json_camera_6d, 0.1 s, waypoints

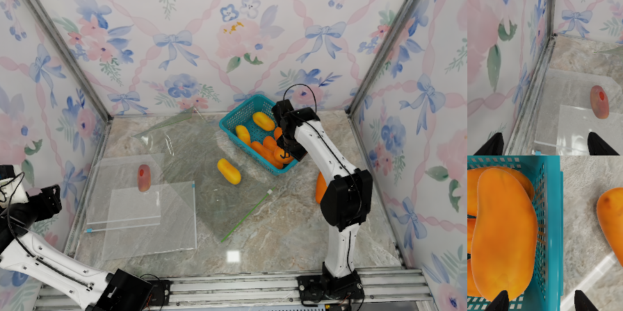R 221 -14 918, 26 31 91, 70 59 -40, 52. L -500 97 658, -22 -38 90, 96 -24 14, 74. Camera 918, -1 -55 -84
{"right": {"position": [0.221, -0.014, 0.918], "rotation": [0.664, -0.746, 0.057, 0.700, 0.592, -0.400], "gripper": 0.052}, "left": {"position": [-0.500, 0.097, 0.658], "rotation": [-0.166, -0.891, -0.423, 0.960, -0.243, 0.135], "gripper": 0.074}}

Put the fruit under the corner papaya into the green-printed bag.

{"right": {"position": [0.214, 0.005, 0.905], "rotation": [0.666, -0.735, 0.125, 0.713, 0.579, -0.395], "gripper": 0.040}, "left": {"position": [-0.500, 0.096, 0.658], "rotation": [-0.161, -0.894, -0.417, 0.961, -0.238, 0.141], "gripper": 0.075}}
